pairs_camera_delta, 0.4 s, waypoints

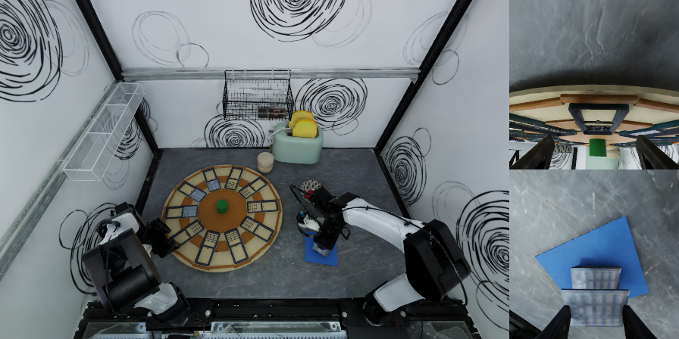R 250 259 848, 0 64 77, 54 -65 54, 51. L -301 254 858, 39 35 85, -63 -57 52, 74. Camera 885, 0 -64 -77

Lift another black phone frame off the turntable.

R: position x=+0 y=+0 z=+0 rotation rx=-0.1 ry=+0.0 rz=+0.0 grip=-5 | L: position x=-1 y=-3 z=-1 rotation rx=+1.6 ry=-1.8 rz=-0.5 grip=+1
